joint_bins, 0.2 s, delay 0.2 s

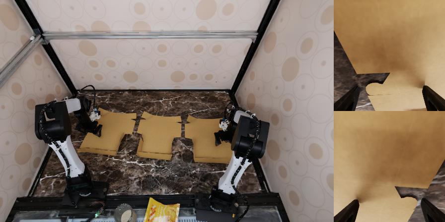R joints -13 112 71 -54 -1 -25, 316 -378 16, -8 3 -100, 20 -98 -5, 93. L joints 17 110 69 -54 0 26, 298 397 17, -9 -4 -100, -15 -99 5, 93. Camera -177 -82 887, 62 5 -78, 10 -100 1

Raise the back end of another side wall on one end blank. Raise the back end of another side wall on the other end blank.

131 126 124 131 130 132 215 125 126 124 131 126 125 215
